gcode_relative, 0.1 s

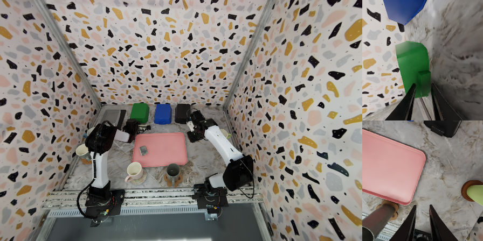R 269 -215 171, 31 11 -95, 33 -94 -1, 25. L 523 187 26, 88 -6 -47, -47 4 -88, 29. Camera -180 -62 891, 64 -9 -76, -8 -100 5

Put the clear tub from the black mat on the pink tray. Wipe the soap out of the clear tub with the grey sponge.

T1 G91 G1 X0.0 Y0.0 Z0.0 A0.0 B0.0 C0.0 S25.8
T2 G91 G1 X0.0 Y0.0 Z0.0 A0.0 B0.0 C0.0 S29.2
